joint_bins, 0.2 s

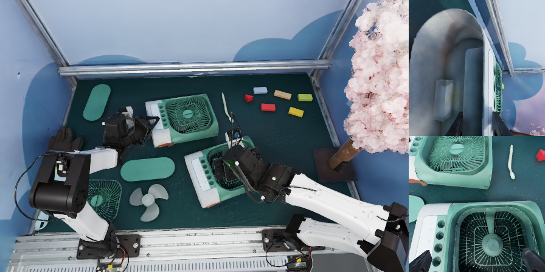R joints 54 61 47 -32 24 28, 233 -100 169, 68 25 -69, 29 -95 -5, 95. L joints -8 99 41 33 28 -64, 423 165 108, 73 -57 -38, 14 -42 90, 31. Camera -106 -4 894, 50 -2 -86, -4 -100 0

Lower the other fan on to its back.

128 128 128 128 128 128 254 132 137 123 141 133 126 74
